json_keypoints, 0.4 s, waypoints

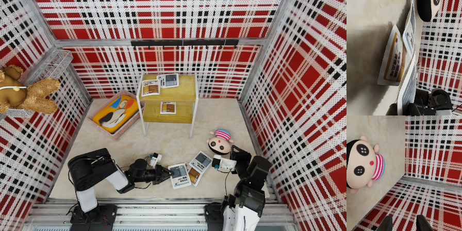R 219 -333 217, 92 2 -38, 38 1 92, 25. L 170 -49 56, 16 -94 -31, 7 -31 95, 8. Camera -117 -64 881, 63 0 -77, 0 -100 -1
{"right": {"points": [108.2, -335.4, 263.2, 210.6, -332.9, 196.7, 227.7, -332.4, 238.2]}, "left": {"points": [150.8, 63.7, 93.6, 171.5, -52.9, 69.3, 169.4, -44.2, 42.4]}}

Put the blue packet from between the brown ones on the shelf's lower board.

{"right": {"points": [108.2, -335.4, 263.0, 210.3, -332.8, 196.1, 227.8, -332.3, 238.6]}, "left": {"points": [133.5, 79.2, 164.1, 204.7, -14.3, 138.3, 201.0, -9.8, 119.2]}}
